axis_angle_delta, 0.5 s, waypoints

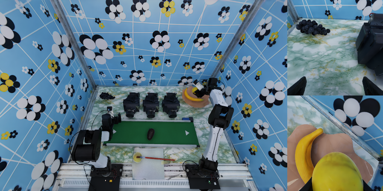R 609 -410 94, 62 21 -75, 57 -78 25, 54. L 380 313 74, 90 2 -44, 4 -100 2, 93. Camera -105 70 923, 62 0 -78, 1 -100 0

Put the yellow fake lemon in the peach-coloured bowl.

right position: 0.9 -1.0 -2.5; rotation: -0.04 0.68 -0.73 1.9; gripper: 8.5
left position: 0.0 0.0 0.0
